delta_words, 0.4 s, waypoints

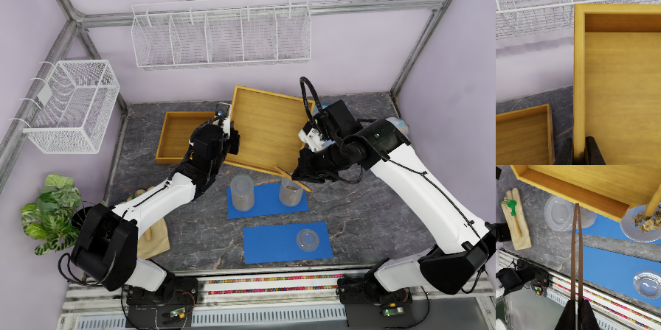R 109 622 356, -53 84 13, 85 51 12, 8. L -70 647 551, 22 24 95, 97 6 -24, 8. Camera 888, -2 85 53, 100 2 0

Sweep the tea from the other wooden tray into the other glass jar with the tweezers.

R up 2 tipaway 0 close 8 L right 2 down 3 away 7 tipnear 3 tipleft 1 close 8
